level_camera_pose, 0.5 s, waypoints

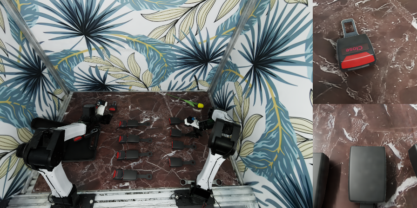R 221 823 435, -77 63 5, 7 0 100, 65. L -305 829 549, 25 62 75, 95 -1 -31, 72. Camera 894, 3 79 61, 100 -4 0
R555706359423563505507500600065 L424707387525562575595499469072

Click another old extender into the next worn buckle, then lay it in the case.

R555706359423563505507500600066 L425705396509552585599500489072
